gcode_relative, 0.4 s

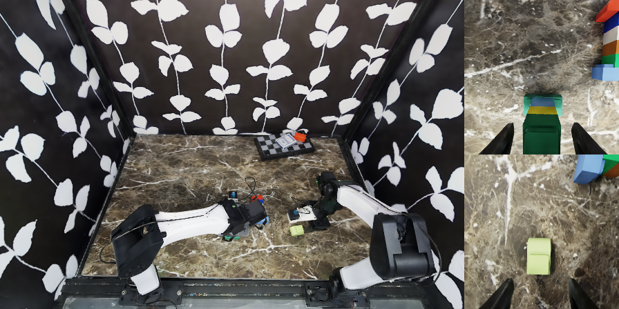R 225 -233 66, -6 33 -94, 99 17 0, 57. L 200 43 92, 34 3 -94, 1 -100 -3, 60. Camera -125 52 898, 64 -1 -77, 0 -100 1

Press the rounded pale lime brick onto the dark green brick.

T1 G91 G1 X0.0 Y0.0 Z0.0 A0.0 B0.0 C0.0 S57.9
T2 G91 G1 X-5.7 Y19.3 Z36.4 A3.7 B2.0 C1.5 S60.4
